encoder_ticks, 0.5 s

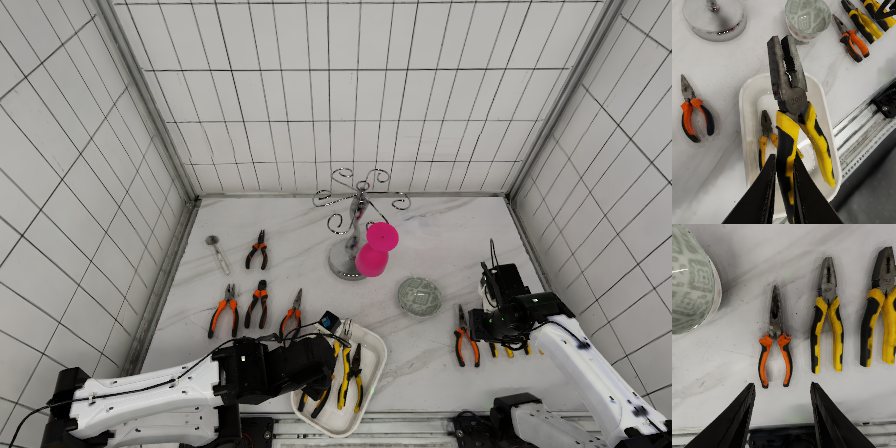R joints 8 59 44 -61 4 13, 195 -288 101, 26 -3 -97, -9 -100 0, 53. L joints -75 53 45 -50 -15 -35, 105 84 155, 39 -44 -81, -62 -78 12, 15. Camera -132 57 884, 65 0 -76, -1 -100 -1
2141,2714,2544,1356,2091,2200,53,1197,2650,2561,1481,1873,1649,15

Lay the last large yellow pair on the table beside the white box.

2141,2714,2544,1356,2091,2200,53,1105,2927,2708,1507,1757,1449,0
